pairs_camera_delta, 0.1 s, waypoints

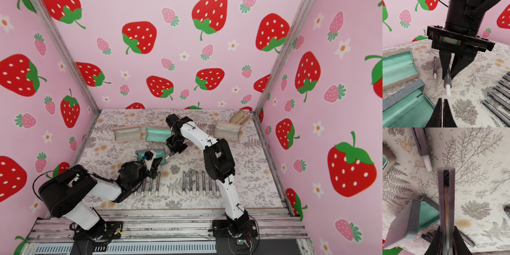R -99 136 943, -29 63 72, 73 63 -26, 14. L -162 167 879, 61 -44 65, 78 49 -39, 3. Camera 893, 3 -65 -76

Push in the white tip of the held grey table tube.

R: position x=-7 y=-14 z=-15 rotation rx=+2.5 ry=-1.9 rz=+1.3 grip=-14 | L: position x=+1 y=-1 z=-1 rotation rx=+0.4 ry=+0.2 rz=-0.1 grip=+1
